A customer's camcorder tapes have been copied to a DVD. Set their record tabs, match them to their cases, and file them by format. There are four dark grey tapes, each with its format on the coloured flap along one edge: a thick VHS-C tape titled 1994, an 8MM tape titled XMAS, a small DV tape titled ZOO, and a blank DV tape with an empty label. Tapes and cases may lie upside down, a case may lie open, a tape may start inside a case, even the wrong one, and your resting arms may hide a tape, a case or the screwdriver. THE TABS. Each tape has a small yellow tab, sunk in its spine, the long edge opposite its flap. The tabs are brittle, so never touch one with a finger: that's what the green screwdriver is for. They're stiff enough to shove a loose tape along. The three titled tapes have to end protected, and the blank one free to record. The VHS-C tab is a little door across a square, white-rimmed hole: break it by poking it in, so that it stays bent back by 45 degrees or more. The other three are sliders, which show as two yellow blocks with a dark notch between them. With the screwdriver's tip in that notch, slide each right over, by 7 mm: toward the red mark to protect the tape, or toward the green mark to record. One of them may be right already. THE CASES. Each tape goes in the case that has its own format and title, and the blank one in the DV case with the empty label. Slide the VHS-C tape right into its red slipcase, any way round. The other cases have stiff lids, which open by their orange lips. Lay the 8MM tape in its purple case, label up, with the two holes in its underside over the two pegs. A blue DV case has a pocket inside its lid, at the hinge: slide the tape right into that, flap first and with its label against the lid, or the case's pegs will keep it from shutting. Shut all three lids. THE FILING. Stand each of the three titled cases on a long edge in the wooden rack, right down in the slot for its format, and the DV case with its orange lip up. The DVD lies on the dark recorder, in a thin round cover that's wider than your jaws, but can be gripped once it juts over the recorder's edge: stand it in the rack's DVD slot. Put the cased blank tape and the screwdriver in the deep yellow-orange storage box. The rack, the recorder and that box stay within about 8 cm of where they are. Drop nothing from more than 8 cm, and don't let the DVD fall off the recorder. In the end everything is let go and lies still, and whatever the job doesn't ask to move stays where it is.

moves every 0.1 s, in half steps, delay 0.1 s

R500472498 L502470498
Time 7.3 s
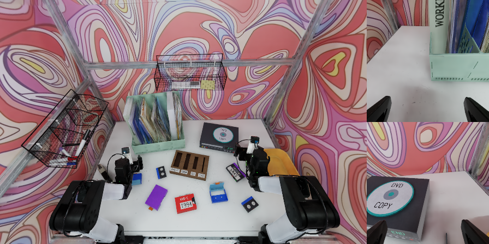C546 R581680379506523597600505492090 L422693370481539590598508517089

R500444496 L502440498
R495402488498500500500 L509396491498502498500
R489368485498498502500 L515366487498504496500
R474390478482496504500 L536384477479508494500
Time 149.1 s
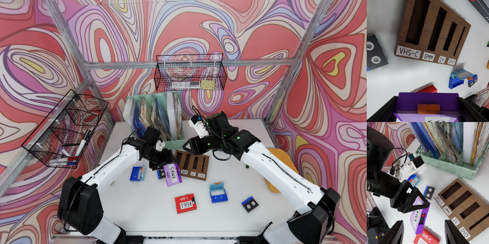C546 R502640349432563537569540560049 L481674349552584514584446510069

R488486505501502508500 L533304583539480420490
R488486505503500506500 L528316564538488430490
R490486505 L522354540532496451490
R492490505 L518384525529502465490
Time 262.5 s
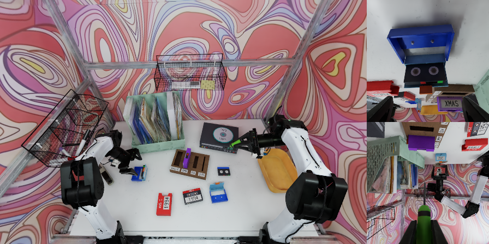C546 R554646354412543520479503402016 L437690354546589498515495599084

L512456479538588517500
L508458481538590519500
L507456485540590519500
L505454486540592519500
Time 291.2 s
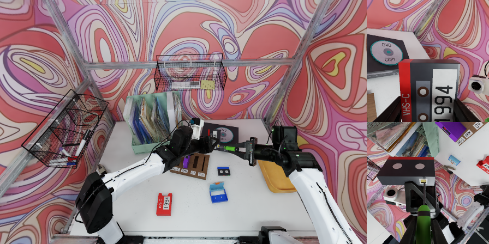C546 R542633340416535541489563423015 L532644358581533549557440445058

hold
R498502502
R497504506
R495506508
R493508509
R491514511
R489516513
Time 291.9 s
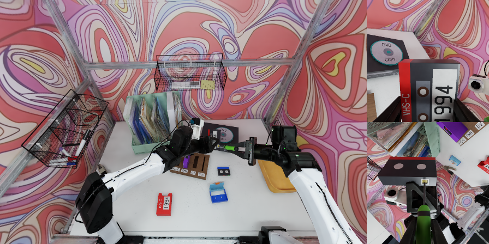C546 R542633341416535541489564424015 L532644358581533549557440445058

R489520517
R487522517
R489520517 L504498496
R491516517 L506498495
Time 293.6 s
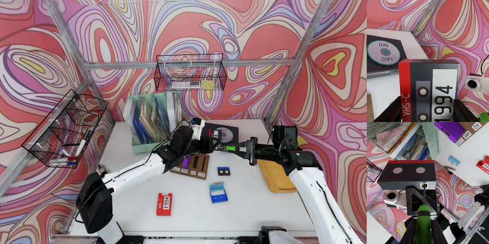C546 R544632340417536542488563423016 L533643357582532547556439443058

R499490486 L495504506
R499490490 L496504504
R499488492 L496506504
R499488494 L496504502
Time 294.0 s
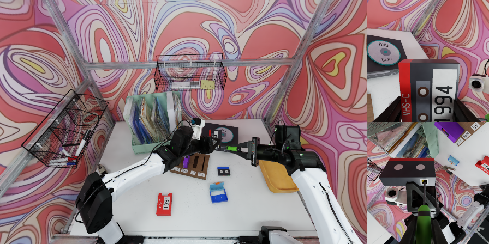C546 R544632339416536541489563423015 L533643357582532547556439444058

R500488496 L498504502
R500492498 L498504502
L498504500
L498504500
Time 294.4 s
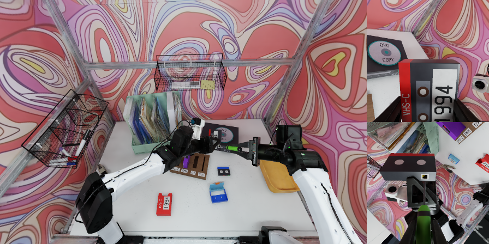C546 R544630338416535541490564424016 L532643357582532548556440444058

L498504500
L498504500
L498504500
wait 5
R496504502
R492510505
R490512505500498500490
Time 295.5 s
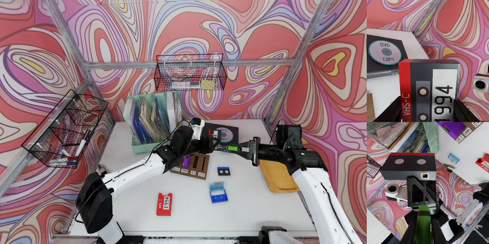C546 R544630338415535540490564424016 L532643357582532548557440444058

R493516507
R491520507
R491520507
R492520505
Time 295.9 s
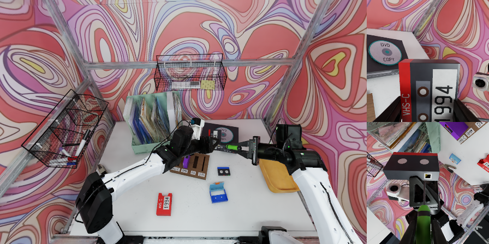C546 R543630339415534541490565425015 L532643357582532548557440444058

R494518503
R494518501
R494518501
R494518501
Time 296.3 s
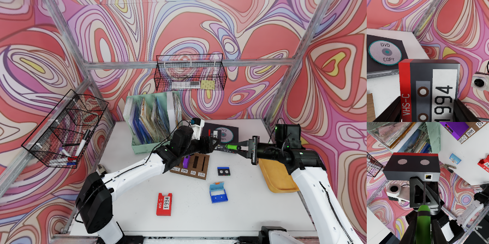C546 R543631340415534540490565424015 L532643357582532548557440444058

R496514500
R500508502
hold
hold
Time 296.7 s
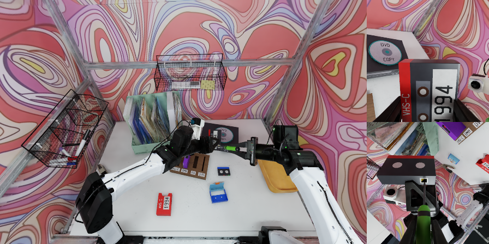C546 R543632340415535540490563423015 L532643357582532548557440444058

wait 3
R498502500
R496504504
R495506506
R493506507
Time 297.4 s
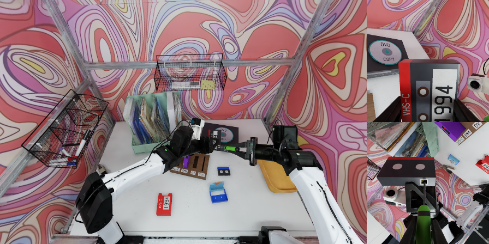C546 R542633340415535540490563423016 L532644357582532548557440444058

R491508511
R491510513
R491512517
R491514517
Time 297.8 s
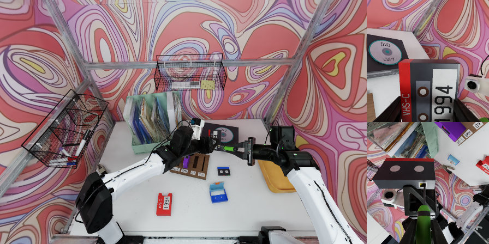C546 R541634341415535540490563423016 L532644357581532548557440444058

R493508517
R495502514
R497498514 L504496498
R499498512 L506496495
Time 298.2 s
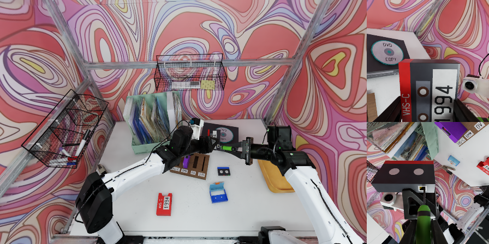C546 R540636342415535539490563423015 L531644358581533549558440445058

R503496514 L506496495
R505492516 L506494495
R509488507 L506494495
R514482497 L506492495
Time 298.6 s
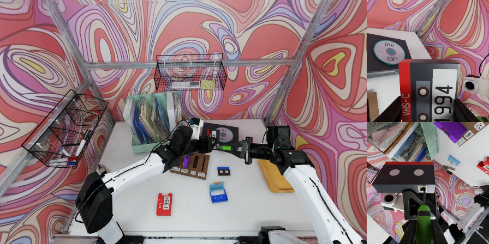C546 R540636343415535539490562422015 L531645358580534550559440446058

R517476486 L506492495
R518472478 L506494495
R516470477 L504494500
R520462472 L500496502
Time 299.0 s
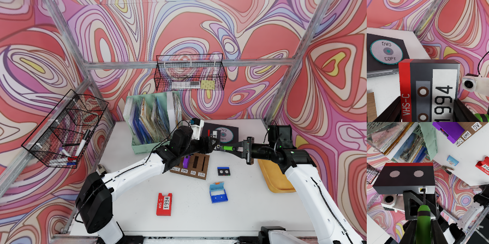C546 R542636342415536539490561422016 L532644357582533548557440444058

R521456468 L497498506
R518462474 L497498506
R510472479 L497498506
R500482482 L498498504
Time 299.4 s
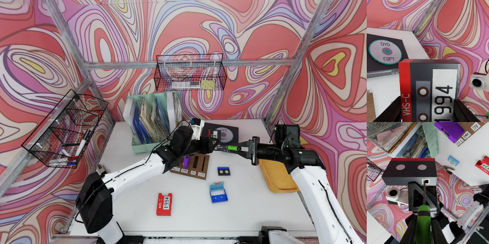C546 R544632340416536541490562423016 L532644357582533548557439444058

R499482486
R501480490
R499480490504498504490
R499480492
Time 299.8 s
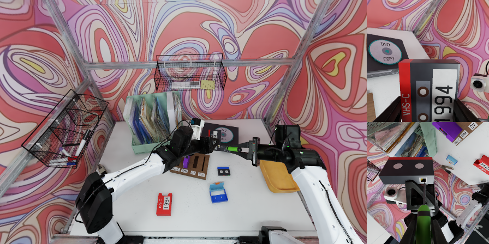C546 R544632339416536540490562422015 L532644357582533548557439444058

R499486494
R502492498
hold
hold
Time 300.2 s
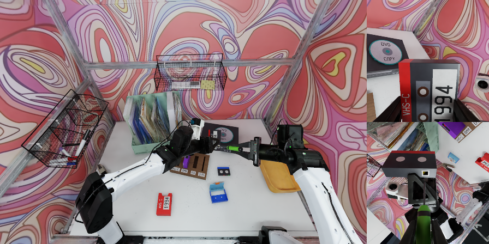C546 R544630338415534540490563423015 L532644357581533548557440444058

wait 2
R496506504
R493510507
R489514507
R491518511
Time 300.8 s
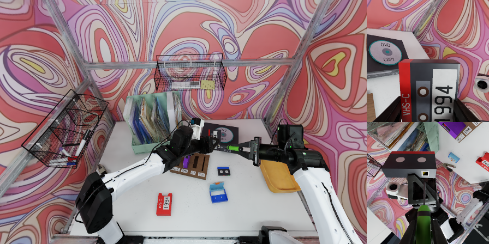C546 R544630338415534540489563423016 L532644357581532548557440444058

R489524511
R491524513
R491524513
R493520513
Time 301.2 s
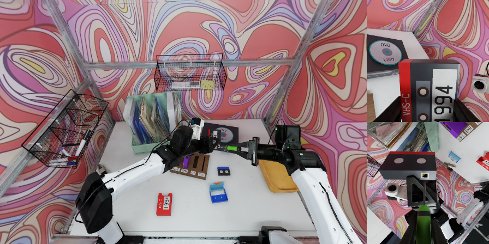C546 R543631339414533540489563423015 L532644357582532548557440444058

R495518510
R497516508
R499518506
R499518506
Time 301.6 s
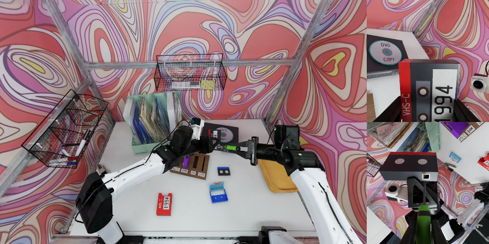C546 R543631339414533540489564424015 L532644357582532548557440444058

R499518506
R498516504
R498510504
R500504502
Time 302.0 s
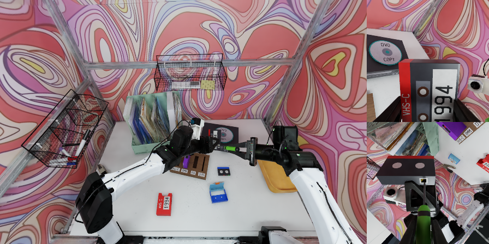C546 R542633340415535540489563423015 L532644357582532548557440444058

hold
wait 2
R498500502
R496502504
R493506509
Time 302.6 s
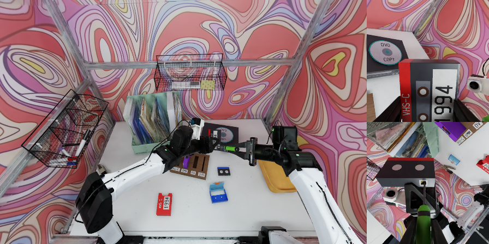C546 R542633340415535541489563423015 L532644357582532548557440444058

R493510511
R491514513
R491516517
R490518519
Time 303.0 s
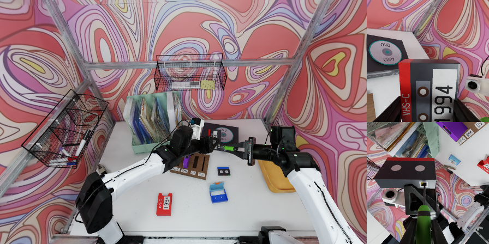C546 R541634341415534541489564424015 L532644357581532548557440444058

R490518519
R493512517
R495508514
R497506514 L502500496
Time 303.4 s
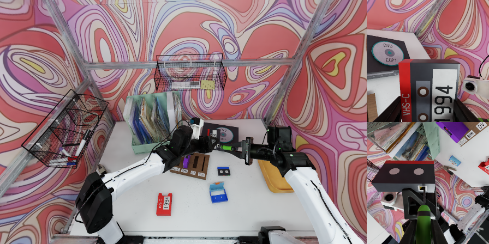C546 R540635343415534541489564424015 L531644358580533550558440445058

R499504514 L504500496
R501502516 L503500494
R506500518 L505500494
R511494507 L505498494
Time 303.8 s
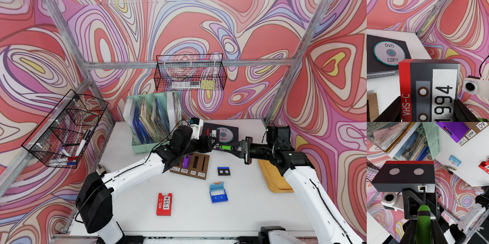C546 R539636343415534540489563423015 L531644359580533550559440446058

R516488497 L507496493
R517484486 L507496493
R520478480 L505496494
R518476480 L504498498
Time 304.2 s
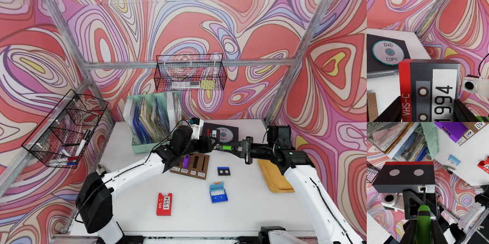C546 R540636343415535540489562422015 L531644358581533549558440445058

R520468474
R521462470 L495504506
R518466474 L491506511
R510476479 L491508511
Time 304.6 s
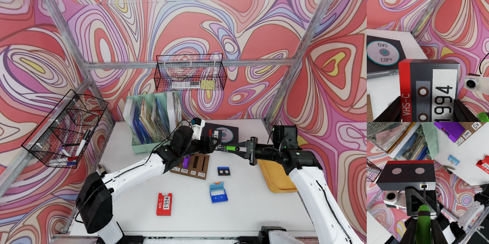C546 R543633340416535541489562423016 L533643356583531547555439443058

R503486486 L493506509
R501488488 L494508505
R501486492 L494506505
R501484492 L496506504
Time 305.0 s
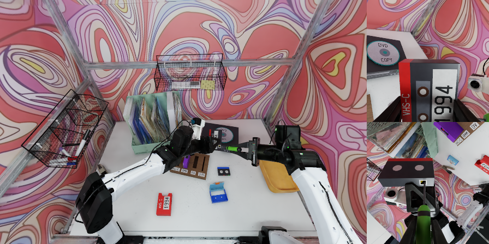C546 R544632339416536540489562422015 L533643357582531547556439443058

R499486494 L496506502
R500490496 L496506502
R500496498 L498504500
hold
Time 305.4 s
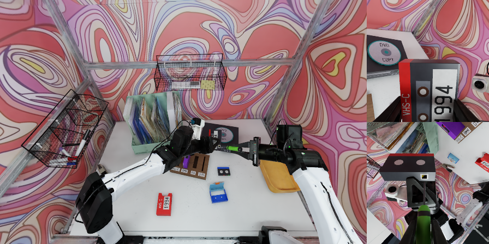C546 R544631338415535540490563423015 L532643357582532548556440444058

hold
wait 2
R496504502
R492508505
R491512507500498500490
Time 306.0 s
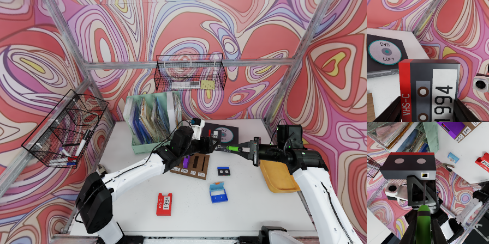C546 R544630338415534540490563423016 L532644357582532548557440444058

R493514509
R491520509
R489524511
R491524509
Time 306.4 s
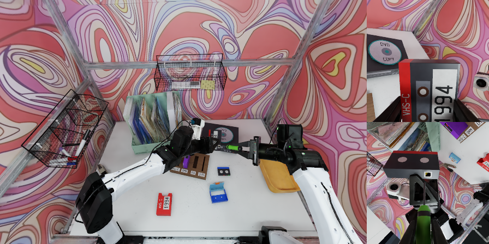C546 R544630338415534540490565424015 L532644357582532548557440444058

R493522509
R495522508494502499490
R495522508494502499490
R497522506494502499490
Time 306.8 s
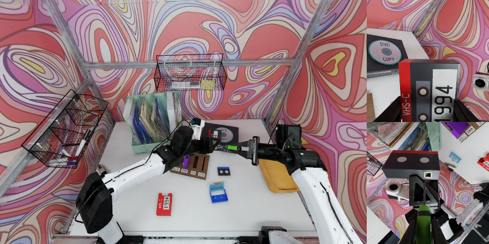C546 R543630339414533540490565425015 L532644357582532548557440444058

R497522508494502499490
R499520506
R499512506
R500508504
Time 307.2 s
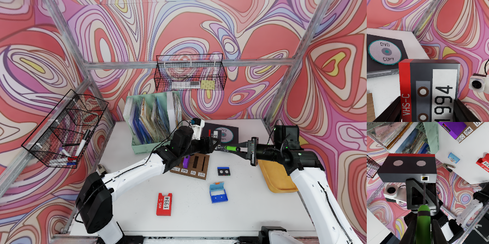C546 R543632339415534540490563423015 L532644357582532548557440444058

R500502502
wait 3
R498502502
R496506504
R495508506
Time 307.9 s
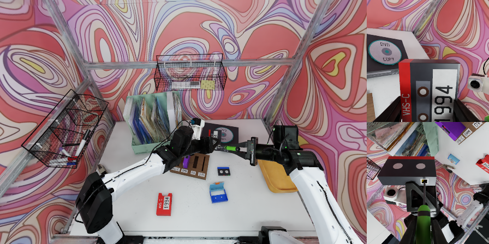C546 R543633340415535540490563423016 L532644357582532548557440444058

R495508506
R493508509
R491510511
R491512513
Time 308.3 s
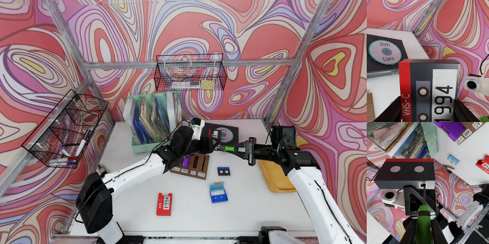C546 R541635341415535539490563423016 L532644357582532548557440444058

R491512515
R491510515
R491510515
R495508512 L504498496
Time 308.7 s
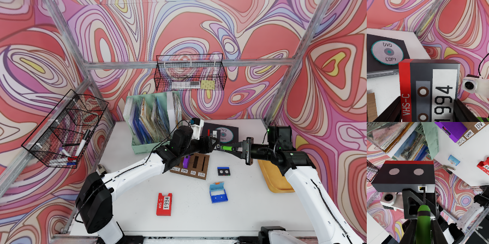C546 R540636342415534539490563423015 L531644358580533549558440445058

R499506510 L507496493
R503504510 L505496494
R505502512 L507496493
R507500511 L507496493
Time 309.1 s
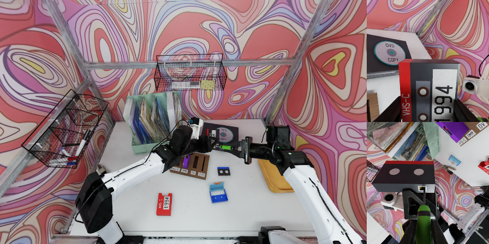C546 R539636343414534539490563423015 L531644359580534550559440446058

R509496509 L507494493502504496490
R514488499 L509492491502506496490
R517484488 L509492491502506496490
R520478478 L509492493502504496490
